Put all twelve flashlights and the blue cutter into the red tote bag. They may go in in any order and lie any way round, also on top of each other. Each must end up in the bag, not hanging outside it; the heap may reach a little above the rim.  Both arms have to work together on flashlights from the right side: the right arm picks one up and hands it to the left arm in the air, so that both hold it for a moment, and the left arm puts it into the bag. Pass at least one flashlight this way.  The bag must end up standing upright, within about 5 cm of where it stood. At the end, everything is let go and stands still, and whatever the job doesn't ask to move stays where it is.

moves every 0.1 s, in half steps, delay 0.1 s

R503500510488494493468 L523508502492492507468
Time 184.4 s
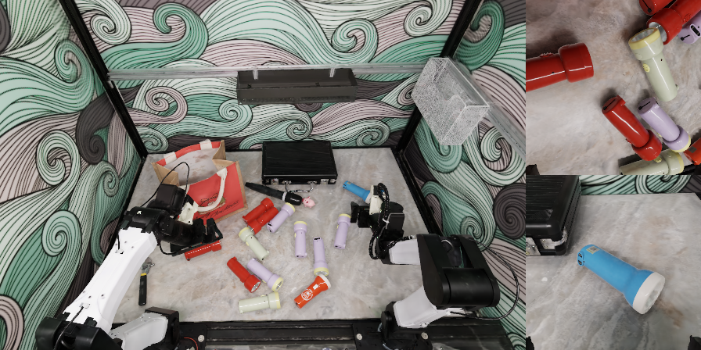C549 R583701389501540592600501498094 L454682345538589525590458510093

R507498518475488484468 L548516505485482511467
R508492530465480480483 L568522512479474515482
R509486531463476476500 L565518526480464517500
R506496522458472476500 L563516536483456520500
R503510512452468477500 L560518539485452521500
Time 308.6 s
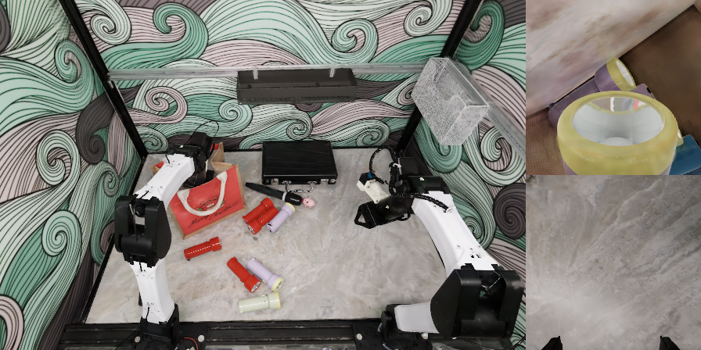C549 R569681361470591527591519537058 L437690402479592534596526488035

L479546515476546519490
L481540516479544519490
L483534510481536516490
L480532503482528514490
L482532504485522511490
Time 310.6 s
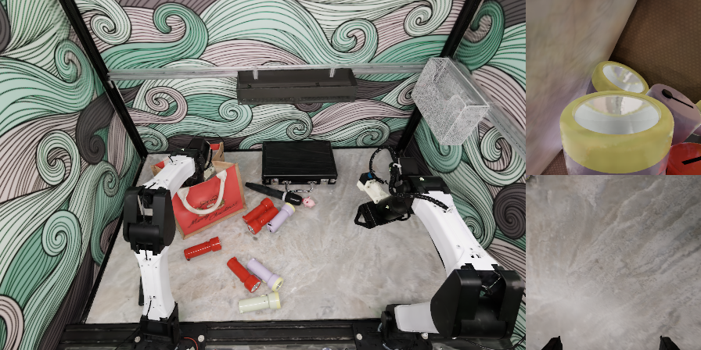C549 R569681361470591527591519537058 L431702406475593526579536449035

hold
L500500497497500500517
L500500497497500500517
L500502497497500500514
L506504495
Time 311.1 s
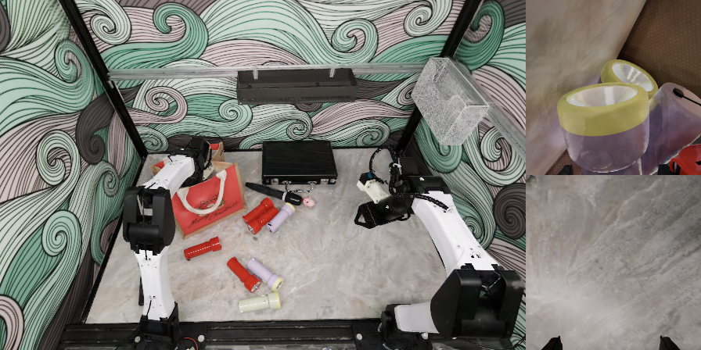C549 R569681361470591527591519537058 L430701406473592527578538450050

L506504495
L506504495
L514484491503488490500
L521464488510474483500
L528450486517462477500
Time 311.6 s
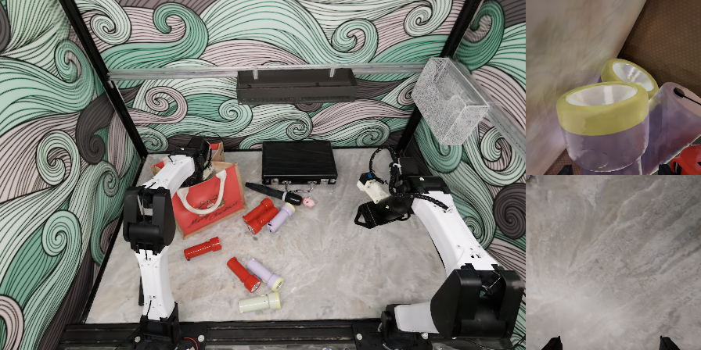C549 R569681361470591527591519537058 L430702405474593524581535453050

L530434490525456476500
L530418497535452476500
L526408499542450476500
L520402503544450478500
L518402509545450479500
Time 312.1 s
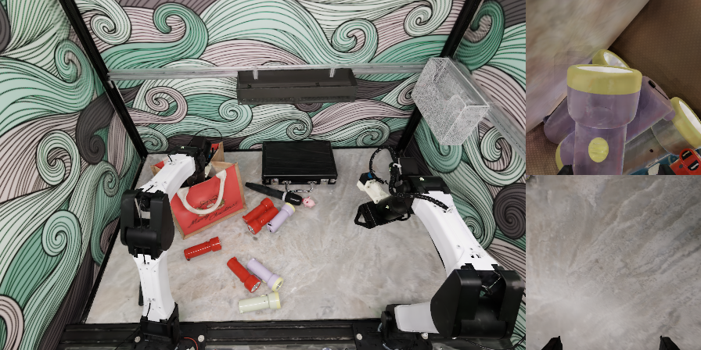C549 R569681361470591527591519537058 L436695402479594528594527478051

L514384525544450480500
L510362534546448481500
L501332533543454482500
L492318521538460486500
L483332483522476494500
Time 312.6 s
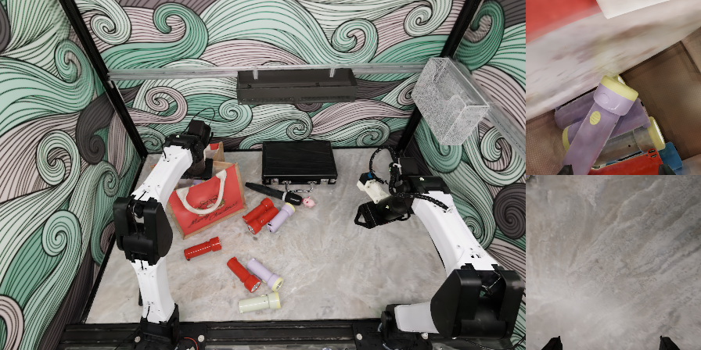C549 R569681361470591527591519537058 L439668407483588544598515510051

L481350451509492502500
L478400425495508511500
L481434411487518518500
L482454413486524519500
L486450408490532520500
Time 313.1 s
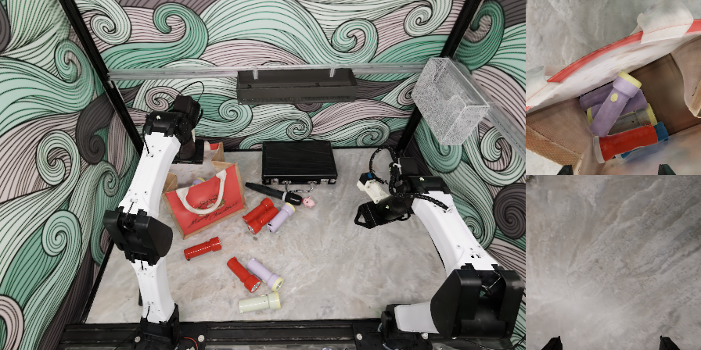C549 R569681361470591527591519537058 L437655397482590540598518505051

L487446403496538519500
L489460400497542520500
L493476405496546519500
L497496416495548516500
L500508426495550516500
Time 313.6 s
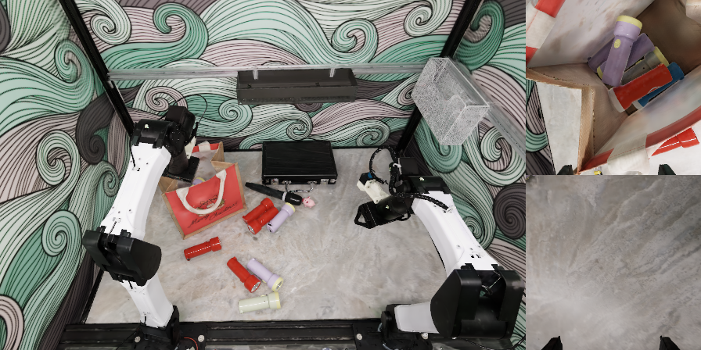C549 R569681361470591527591519537058 L436653378482592534594527478051

L502520432497550515500
L506522445501550513500
L508528456503548510500
L509532464502546507500
L511542471504546505500
